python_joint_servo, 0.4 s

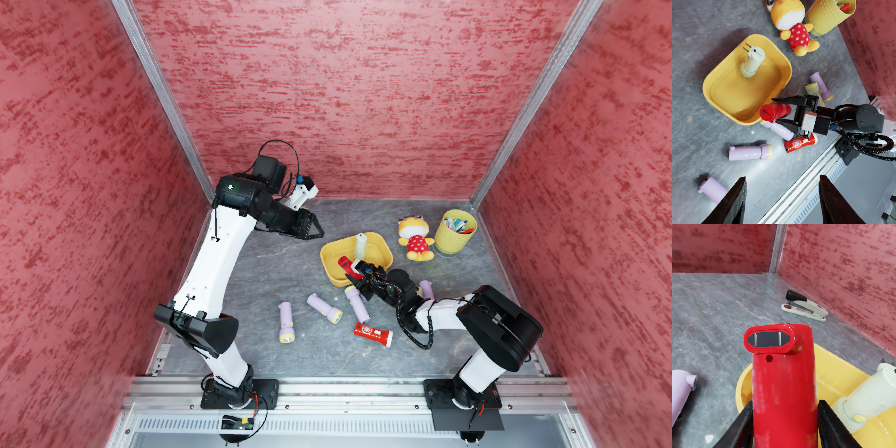R joints 40 96 30 53 -7 -16, 321 -10 124, 67 70 -25, 75 -61 27, 39. L joints -18 98 122 -88 31 1, 307 108 342, 19 -61 -77, -50 -74 46, 47. Camera -114 61 901, 63 -2 -78, 0 -100 2
right.servo_j([0.701, 1.683, 0.519, 0.921, -0.114, -0.287])
right.gripper.move(0.039)
left.servo_j([-0.310, 1.716, 2.135, -1.530, 0.548, 0.011])
left.gripper.move(0.047)

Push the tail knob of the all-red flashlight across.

right.servo_j([0.648, 1.622, 0.431, 1.220, -0.161, -0.426])
right.gripper.move(0.000)
left.servo_j([-0.420, 1.872, 2.205, -1.521, 0.544, 0.021])
